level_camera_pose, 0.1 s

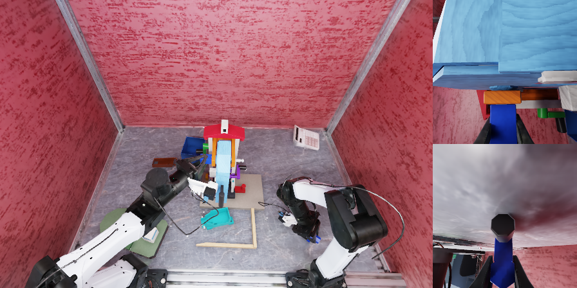R 370 853 265, 50 77 -39, 61 1 79, 21. L -37 586 426, 68 0 73, -1 100 1, 24. Camera 898, 0 76 65, 100 -1 0
R593713316550577461561501579021 L491647356568500573499600501024

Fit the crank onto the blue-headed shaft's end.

R593712316549577460561502579000 L492647355571500571499600501000
